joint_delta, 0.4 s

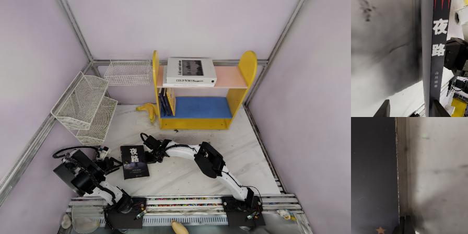R joints 60 139 108 -30 -19 47, 235 224 13, -5 56 -83, 30 -78 -55, 0. L joints 54 98 53 -79 41 50, 185 368 81, 28 -71 -65, 15 -63 76, 41. Camera -117 50 893, 63 -1 -78, -1 -100 0

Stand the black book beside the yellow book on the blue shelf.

R507513493493504497500 L454538470404649561501
